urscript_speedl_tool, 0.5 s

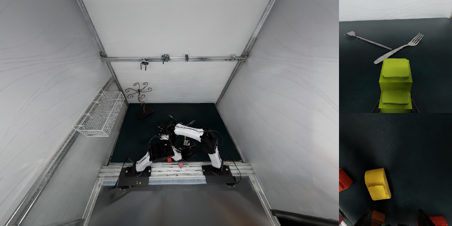R 26 810 342, 1 100 -1, 22 1 97, 55. L 159 843 388, 15 26 95, 99 0 -15, 31. Camera 886, 0 77 64, 100 0 0

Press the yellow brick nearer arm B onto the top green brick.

speedl(in_tool([0.008, -0.030, 0.014, 0.00, 0.01, -0.18]), a=5) # right
rq_move(101) # right
speedl(in_tool([0.000, 0.000, 0.000, 0.00, 0.00, 0.00]), a=5) # left
rq_move(255) # left
